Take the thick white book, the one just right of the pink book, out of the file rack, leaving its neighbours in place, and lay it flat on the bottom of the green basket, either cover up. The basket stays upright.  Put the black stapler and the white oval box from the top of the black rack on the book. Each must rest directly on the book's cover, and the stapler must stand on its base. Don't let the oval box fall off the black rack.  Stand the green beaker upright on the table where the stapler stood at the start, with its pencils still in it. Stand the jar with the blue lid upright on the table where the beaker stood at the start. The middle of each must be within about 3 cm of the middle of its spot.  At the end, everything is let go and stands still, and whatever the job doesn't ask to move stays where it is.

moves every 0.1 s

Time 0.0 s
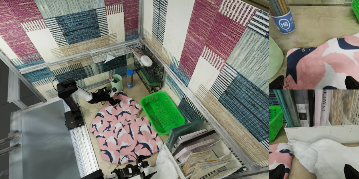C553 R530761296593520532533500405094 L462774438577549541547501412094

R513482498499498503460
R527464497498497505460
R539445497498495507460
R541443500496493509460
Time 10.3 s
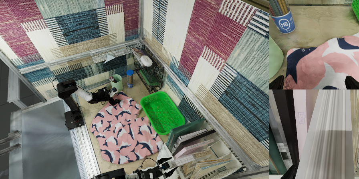C553 R562747296591501542542501409056 L462774438577549541547501412094

R505501504
R504500504
R504500504
R503500503500501500493
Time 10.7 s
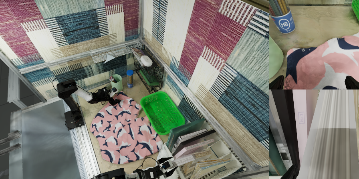C553 R563747297591502542542501409054 L462774438577549541547501412094

R502501501500501500493
R501502500
hold
hold
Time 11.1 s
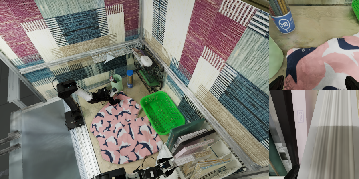C553 R563748297591502541541501409049 L462774438577549541547501412094

hold
R500499500500500500494
R500499500500500500494
hold
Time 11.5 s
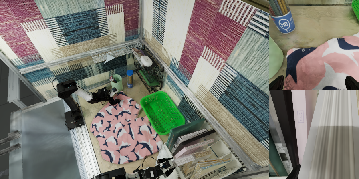C553 R563748297591502541541501409044 L462774438577549541547501412094

hold
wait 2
R500499500500500500494
R500499500500500500494
hold
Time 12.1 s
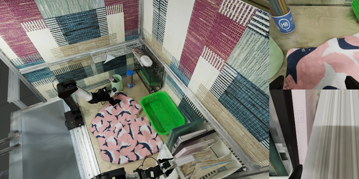C553 R563748297591503541541501409039 L462774438577549541547501412094

hold
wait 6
R500499500500500500495
R500499500500500500495
R500499500500500500495
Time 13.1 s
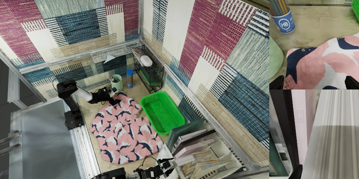C553 R563748297591503541541501409039 L462774438577549541547501412094

R499499500500500500509
hold
R504489502501500497500
R509478504502500495500
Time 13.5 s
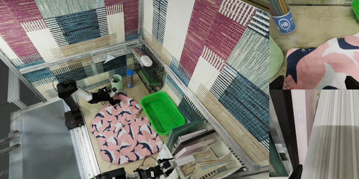C553 R563748297591503541541501409039 L462774438577549541547501412094

R512467505503500493500
R512459506503500491500
R508455504504500491500
R505451502504500491500
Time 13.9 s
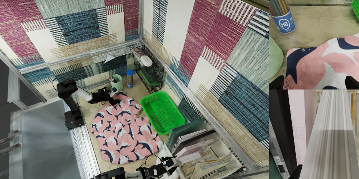C553 R568742299591501541541501409039 L462774438577549541547501412094

R503445501504500491500
R502440501504500490500
R502441501504500490500
R502446501504500491500
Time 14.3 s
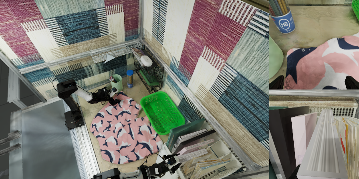C553 R569731299591496541541500409039 L462774438577549541547501412094

R501458500503500493500
R499467500503500493500
R497475499503500494500
R497477499503500493500
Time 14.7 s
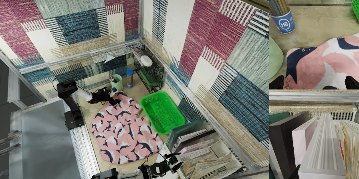C553 R570726300591495541541501409039 L462774438577549541547501412094

R497476499503500493500
R497476499503500493500
R497477499503500493500
R498479499502500493500
R499483500502500494500
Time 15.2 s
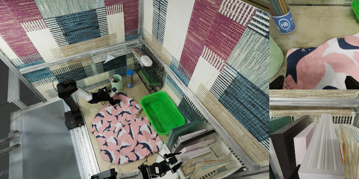C553 R569722300591492541541501409039 L462774438577549541547501412094

R500489500501500496500
R500494500
hold
hold
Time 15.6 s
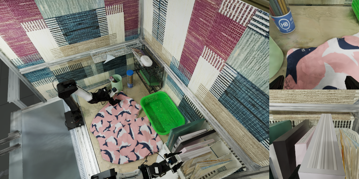C553 R569720300591489541541501409039 L462774438577549541547501412094

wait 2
R499477499499500501490
R497453499499500502490
R483443492498500505490
R469449486497500507490
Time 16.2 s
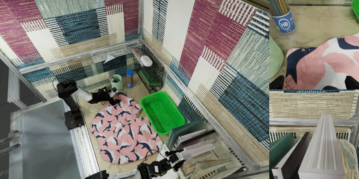C553 R568706299590486541541500409039 L462774438577549541547501412094

R461484482495500512490
R465518482494500517490
R470542482493500520490
R482555487493500521490
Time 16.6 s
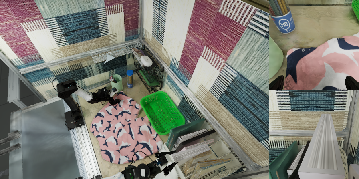C553 R551689293591485540540500408039 L462774438577549541547501412094

R480552487493499520490
R475543486493499517490
R466537482493499516490
R473531486494499513490
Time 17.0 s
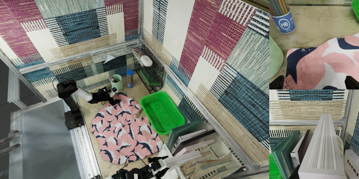C553 R541693288592494539539500408039 L462774438577549541547501412094

R473530489496498514490
R472537490496498516490
R467543489497498519490
R475540492497498518490
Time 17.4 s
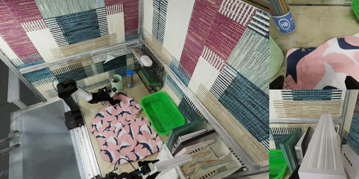C553 R529692284592497540540500408039 L462774438577549541547501412094

R480537506505498520490
R484539520512498523490
R486540530518498526490
R486535533521500526490
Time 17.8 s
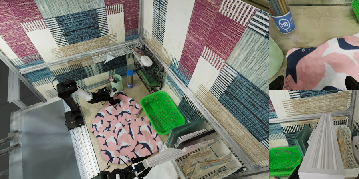C553 R522693289590502545544513411039 L462774438577549541547501412094

R491533529522504525490
R493531527522506525490
R494527526522507524490
R494524526522507523490
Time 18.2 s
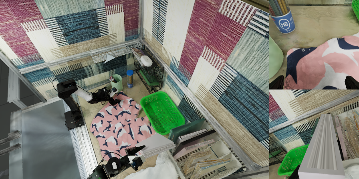C553 R514696303587507549541544420039 L462774438577549541547501412094

R495522527522507522490
R495519528522507522490
R496517529522508521490
R496516530522508521490
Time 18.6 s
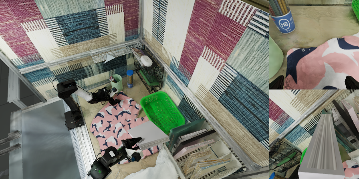C553 R510698313586510551532566432039 L462774438577549541547501412094

R499518532521508521490
R502518534521507520490
R508519537520507521490
R512519540520507521490
